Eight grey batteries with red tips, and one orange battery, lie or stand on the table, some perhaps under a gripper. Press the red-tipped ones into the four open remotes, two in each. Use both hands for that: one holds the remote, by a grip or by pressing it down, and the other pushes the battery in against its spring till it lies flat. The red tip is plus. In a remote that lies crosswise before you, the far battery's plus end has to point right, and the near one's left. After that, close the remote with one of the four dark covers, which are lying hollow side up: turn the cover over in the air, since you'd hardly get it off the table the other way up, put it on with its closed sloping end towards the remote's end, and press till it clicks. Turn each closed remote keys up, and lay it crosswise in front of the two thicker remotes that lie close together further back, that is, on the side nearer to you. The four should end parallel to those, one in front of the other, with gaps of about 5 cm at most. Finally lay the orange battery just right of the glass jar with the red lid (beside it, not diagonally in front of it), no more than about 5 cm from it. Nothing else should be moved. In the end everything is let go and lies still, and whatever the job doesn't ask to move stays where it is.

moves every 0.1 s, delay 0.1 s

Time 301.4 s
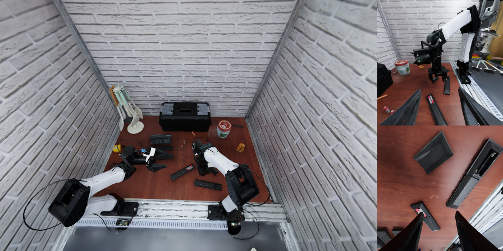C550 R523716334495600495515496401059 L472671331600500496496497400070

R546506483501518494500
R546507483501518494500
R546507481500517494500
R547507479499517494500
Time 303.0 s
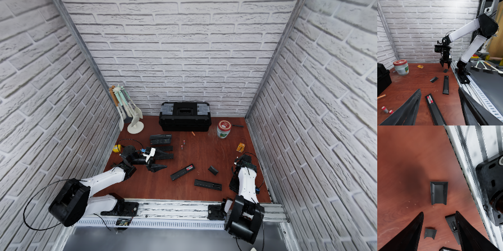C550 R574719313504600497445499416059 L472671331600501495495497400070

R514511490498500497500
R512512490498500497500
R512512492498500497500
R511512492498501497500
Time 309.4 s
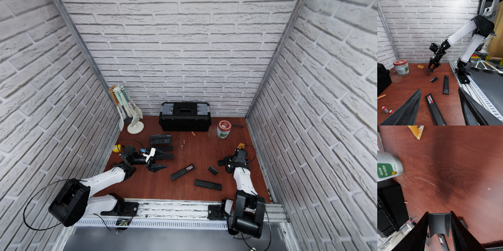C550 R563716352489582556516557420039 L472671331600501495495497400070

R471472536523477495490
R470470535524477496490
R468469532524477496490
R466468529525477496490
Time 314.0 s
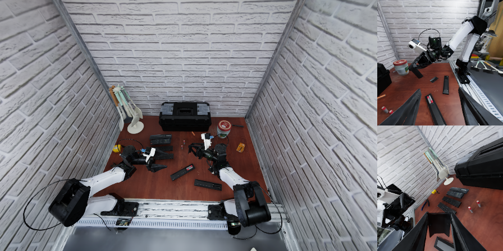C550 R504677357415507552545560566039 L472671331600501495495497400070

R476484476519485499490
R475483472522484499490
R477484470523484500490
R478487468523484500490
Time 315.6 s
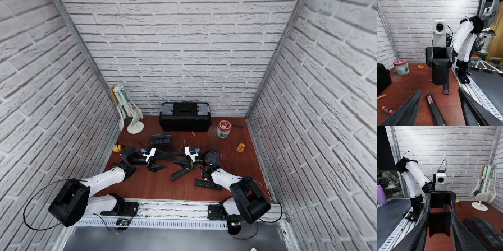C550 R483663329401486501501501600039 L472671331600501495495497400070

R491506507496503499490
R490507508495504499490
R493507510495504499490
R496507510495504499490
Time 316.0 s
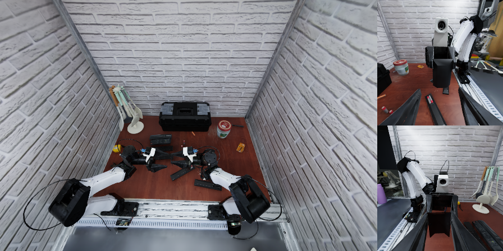C550 R480662328401485500500499600039 L472671331600501495495497400070

R498507510495504499490
R499507509495504499490
R499507509495504499490
R499507508495504499490
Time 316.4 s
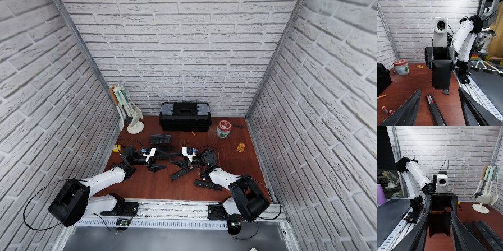C550 R480663329401485501501499600039 L472671331600501495495497400070

R499507507496503499490
R499505505497502499490
R499503502
hold
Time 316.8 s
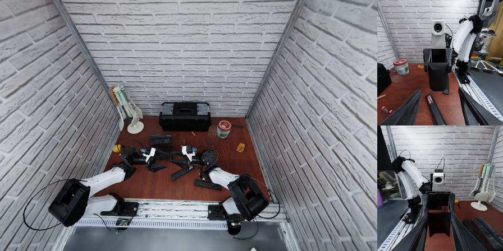C550 R479664331401486504504503600039 L472671331600501495495497400070

hold
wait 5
L507501501
L512503501
L514503501
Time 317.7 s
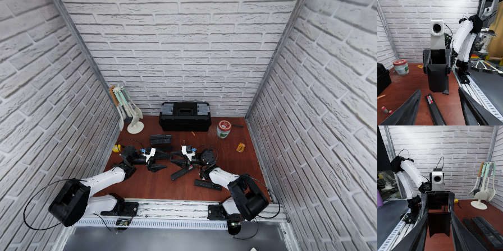C550 R479665331401487505504504600039 L473672331600501495495496400070

L513500503
L511497505
L511495505503499499500
L511495505
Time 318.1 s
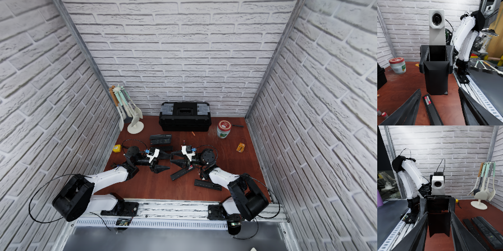C550 R479665331401487505504504600039 L476674331600502494494494400070

L510494504503500499500
L510494503
L508494502503500499500
L506494502503500499500
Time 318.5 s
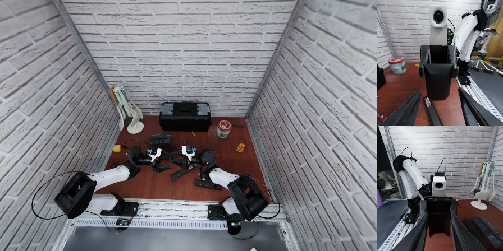C550 R479665331401487505504504600039 L479674331600502494494494400070

L504495502
L503495502
L503495502502500499460
L503495502502500499460
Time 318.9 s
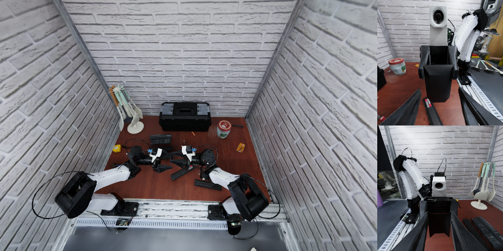C550 R479664331401486505504503600039 L479674331600502494494495400061

L502496502502500499478
L502496501502500499491
L502497500501500499491
L501497500501501499491
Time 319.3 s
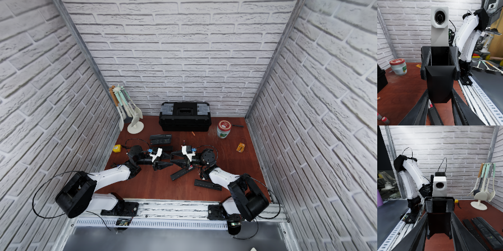C550 R479664331401486504504503600039 L480674332600502495495495400040

L501497499
L501497499
L501497499
L501498499
L501498499
L501498499
L500498500
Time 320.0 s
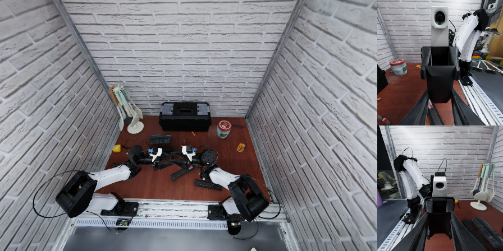C550 R479664331401486505504502600039 L480673332600502495495496400040

L500498499
hold
R500502500
R500502500
R500502500
R500502500
R500502500499500499527
R500502500499500499527
R500502501499500499518
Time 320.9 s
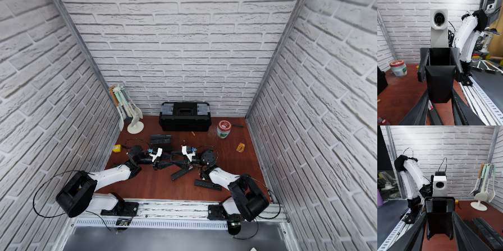C550 R479664330401486504503503600056 L481672331600501494494498400040

R502500504 L496507503497498502490
R502499504 L496508503497498502490
R502499503 L497508501497498502490
R510500502500501501494 L489508501497499502490
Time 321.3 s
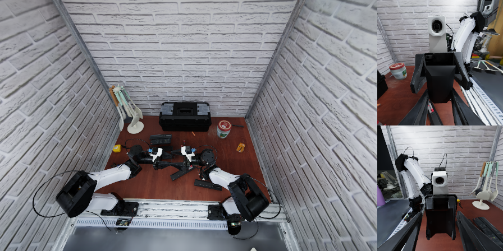C550 R479665330401487503502504600065 L481671331600500493493500400040

R518501502501501501494 L481508501497499502490
R531504502500503498500 L476511501496498506490
R539506499499504495500 L476512498496499509490
R529502495499502496500 L484512495497501508490
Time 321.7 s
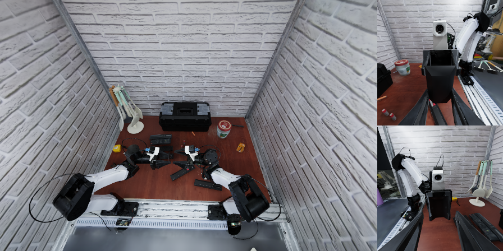C550 R485666332401488507506504600060 L476672333600502498498497400040

R526507497497504492500 L495521495495500514490
R526516503493508487500 L505529497494498520490
R533522508490512483500 L509531500494496525490
R535523509489514481500 L510532501495494527490
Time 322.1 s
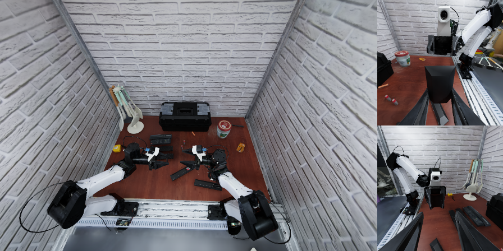C550 R495665332401495515515504599060 L474676333599515500501492400040

R534526510488513480500 L508537501494493529490
R534530510486514479500 L507541502493492531490
R536532508486514479500 L506543503493491532490
R536530506487514479500 L505542504493491532490
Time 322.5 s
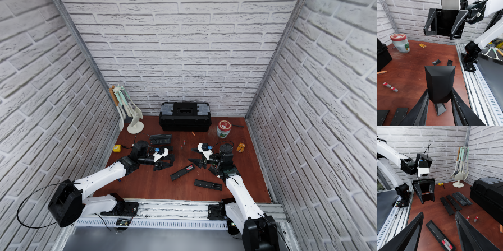C550 R506668337406514531532507595060 L479683333592539503509488401040

R537528505488514479500 L504541504494491531490
R537525504489514479500 L503539504494491531490
R538524505489514479500 L503537504494491531490
R539525505489515479500 L502535504494490531490
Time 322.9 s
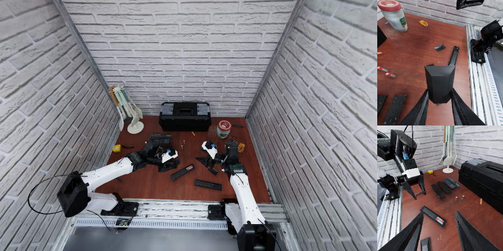C550 R518674341418537544550508586060 L484694334575566507521486403040

R539524506489515479500 L502534504494489530490
R539522505490515479500 L500535503493489530490
R532517505492512483500 L500535502493489531490
R526513504494509486500 L499534501493490531490
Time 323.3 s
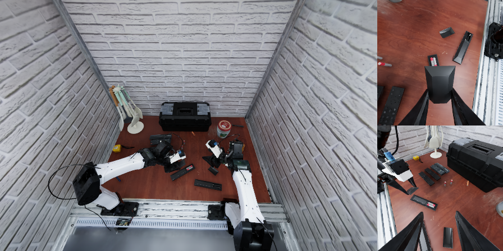C550 R528679343433554551563506577060 L488702336556582508531487406040

R516509501496505491500 L499533500493490531490
R510504501498503494500 L497533499492490531490
R505501500499501497500 L496533499492490531490
R504498501 L495532498493490530490
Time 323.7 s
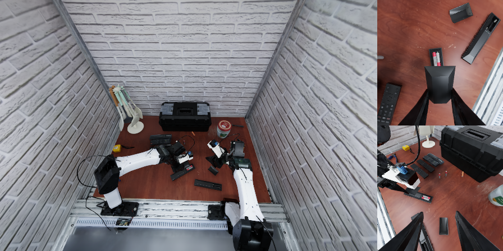C550 R532683344441562551568504573060 L492711338532594506542492410040

R503497502 L490524495494493524490
R502497502 L490520494495495518490
R501497501 L490516496496496514490
L495515498497497511490
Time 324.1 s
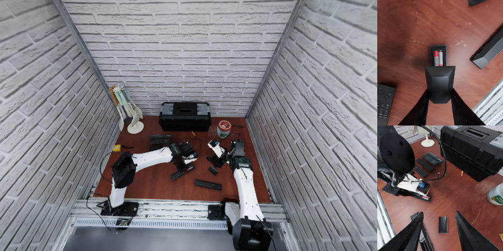C550 R533682344442563551568503573060 L494718339515599503549496413040

L498516498497498509490
L498515496497499508490
L497511496498500507490
L498510496498500506490
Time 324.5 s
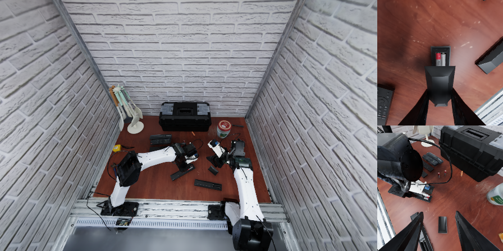C550 R533682344442563552568503573060 L496721340510599503551497414040

L498511497498500506490
L499512498498501505490
L498512497498501505490
L496509496498501505490
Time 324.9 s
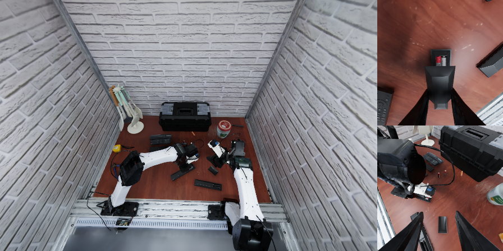C550 R533682344442563552568503573060 L497722341509600503552497414040

L497507496498501504490
L497506496498501504490
L496506496498501504490
L496507496498501505490
L496506495498501504490
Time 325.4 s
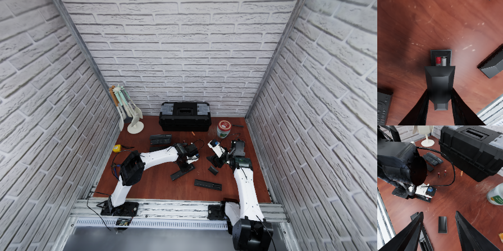C550 R533682344442563552568503573060 L497723341508600502552497414039

L496504496499501503490
L497501497
L498500499
hold
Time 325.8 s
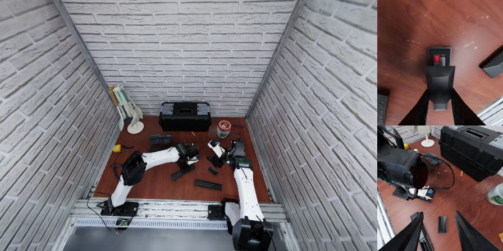C550 R533682344442563552568503573060 L496725340506600501551498414039

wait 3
L504503502
L509506505499500501490
L513508507
L516509508
L510507504
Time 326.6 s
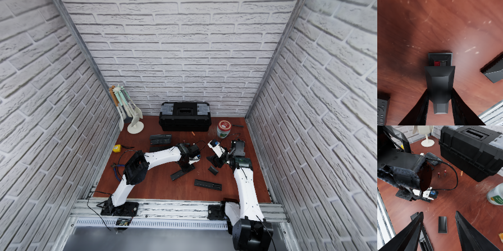C550 R533682344442563552568503573060 L499726341505600501551498414039

L506504502
L503502501
L503501501
L503501501
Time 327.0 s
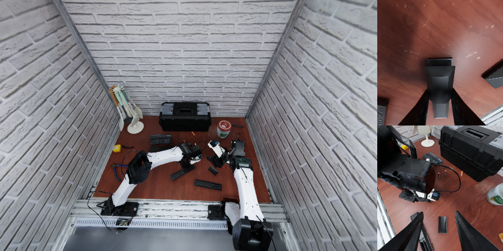C550 R533682344442563552568503573060 L500728342504600500551498414039

L503501501
L502503501
L501505500
L501505500
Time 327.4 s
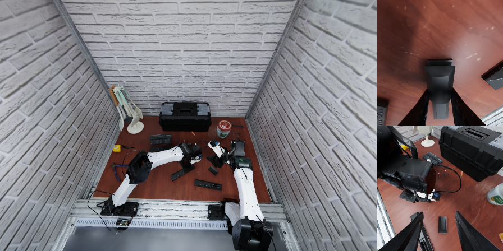C550 R533682344442563552568503573060 L500728342504600500551498414039

L501504500
L501505500
L501506500
L502508500
L501509500
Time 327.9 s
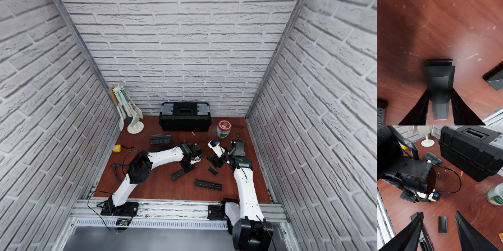C550 R533682344442563552568503573060 L500728342504600500551498414039

L500509500
L500508499
L499507499
L498507498
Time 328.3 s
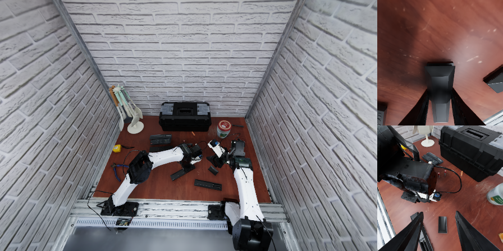C550 R533682344442563552568503573060 L501729342505600501551498414039

L498507498499499500517
L498507499499499500517
L499505499499499500513
L500503500
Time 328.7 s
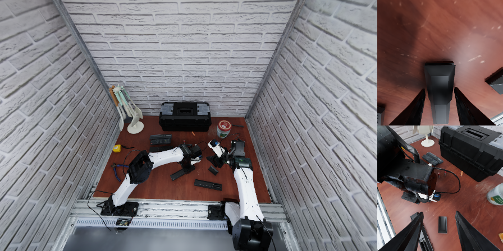C550 R533682344442563552568503573059 L500731342504600500551498414055

hold
hold
L499498500
L499496500
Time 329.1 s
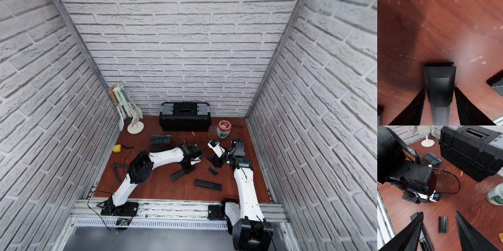C550 R533682344442563552568503573059 L501731342504600500551498414055

L499487500
L499478500
R498503500500498498460 L498464501501500498500
R496505500500496497460 L498450502502501496500
R495505500500495496467 L497448501502501495500
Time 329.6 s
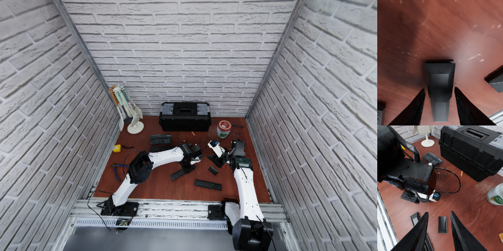C550 R533682344442563551568503573030 L500729342503600499551498414055

R490511500500490491487 L492443502505503487500
R486516499499485487494 L486443502507505480500
R483521498498481484500 L479449502508507475500
R485524497498481482500 L483454507510507471500
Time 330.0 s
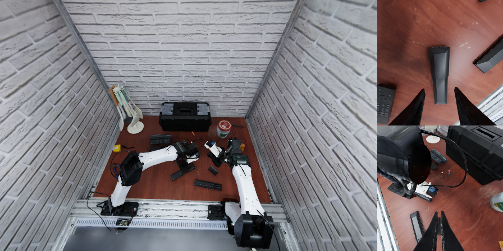C550 R529684344440567545559499580006 L494718340510599501550496413055

R485525496499480481500 L490459510512509468500
R486525495499480480500 L493461509513510467500
R487525496499479480500 L495460509514511467500
R488526496499479479500 L495457510514511466500
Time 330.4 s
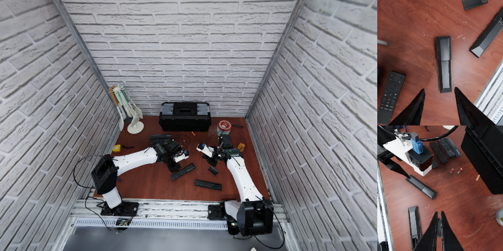C550 R523690344443576531540493591006 L483710339533594507546491412055

R488526496499479479500 L496455509515511465500
R488526495498479479500 L494455508515512465500
R489525495498480479500 L494454506516512466500
R490525495498480479500 L493453506516513466500
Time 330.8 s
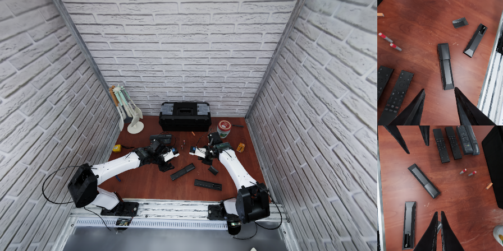C550 R517697344451585519517488598006 L475704340557581513539487409055

R490526493498479479500 L492452504517513466500
R490526493498479479500 L491451503517513466500
R491526493498479479500 L490451500518514466500
R492526494498479479500 L489449499519514467500
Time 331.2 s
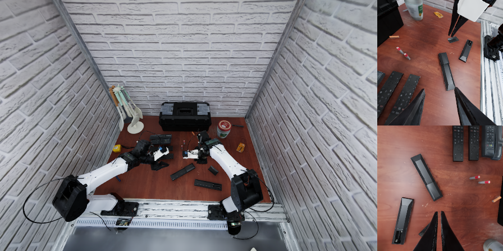C550 R511703344463592510494487599006 L468697342577561517532485406055

R492525494497479479500 L487449498519514467500
R493525493497478479500 L486449497520514467500
R493525492497478478500 L489454495518514472500
R495525491497479479500 L493458493517513477500
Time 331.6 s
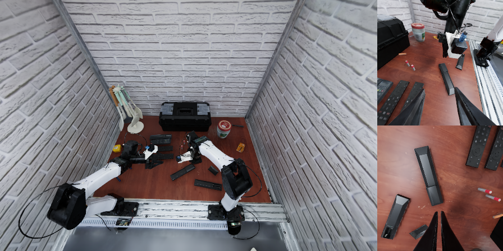C550 R505709345477597503472491595006 L461690343591537518524486404055

R501519491497485483500 L499463493515511484500
R506518492497489486500 L501471493512508489500
R509517492498492489500 L502477494509506493500
R508518492498493490500 L501482495508504495500
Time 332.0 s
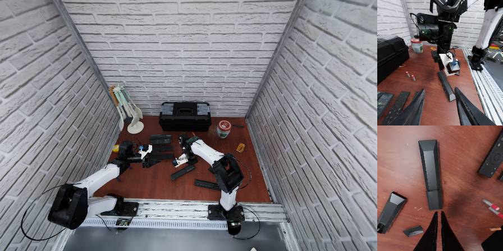C550 R502714345488599500458495591006 L459684342596523514516491402055

R506517492498494491500 L500484496507503496500
R507517492498496492500 L500485497507503496500
R507517492497497493500 L500487498505502497500
R508515492497497494500 L500492499503501498500
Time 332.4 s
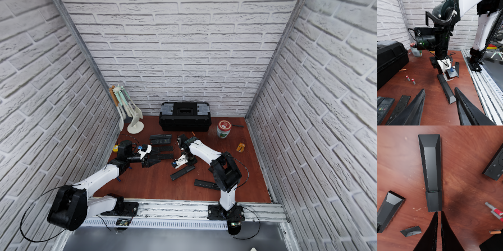C550 R501717345491600500455496589006 L459681341598519512513496401055

R508517491497497494500 L500497499
R509519490497497494500
R509519489497498494500
R509517489496498494500
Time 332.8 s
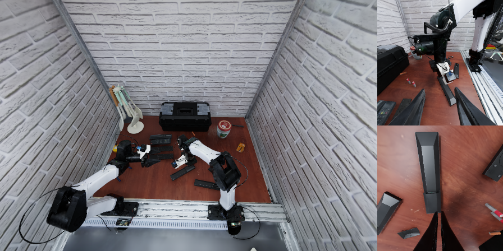C550 R501718346491600501454495589006 L460679341598517512512497401055

R509513490497498494500
R509512490497498494500
R509511490497498494500
R510511489496498494500
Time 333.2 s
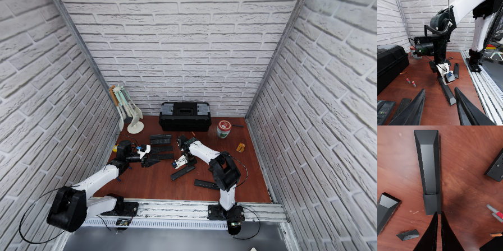C550 R501719346491600501454495589006 L459680341598517512512497401055

R508510490496498494500
R506506492497498496500
R504503494498499497500
R503500496
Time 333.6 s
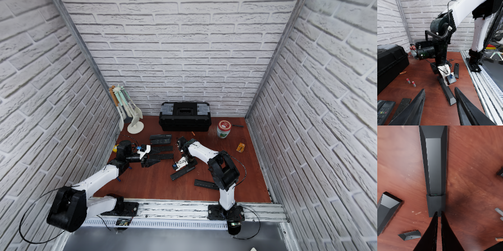C550 R503722344496600498453499588006 L459680341598517512512497401055

R502499498
hold
hold
hold
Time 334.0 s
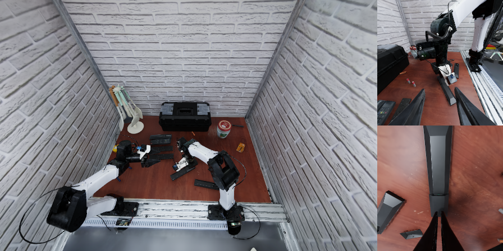C550 R503722343497600497453501588006 L459680341598517512512497401055

hold
R500504500
R501510500
R501513501
R499513504
R497511506
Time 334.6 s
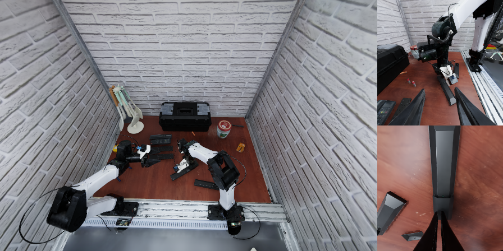C550 R505724341498600496453503588006 L459680341598518512513497401055

R497510506
R497509506
R497509506
R503515499498500498500
